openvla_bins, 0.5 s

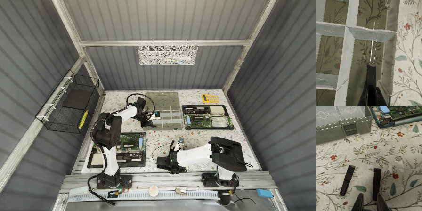R 129 276 835, 21 -21 95, 96 21 -17, 17. L -51 139 943, 51 52 68, 12 74 -66, 10. Camera 876, -1 -63 -78

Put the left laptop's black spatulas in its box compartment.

129 135 135 129 129 130 45 128 130 131 129 128 128 0
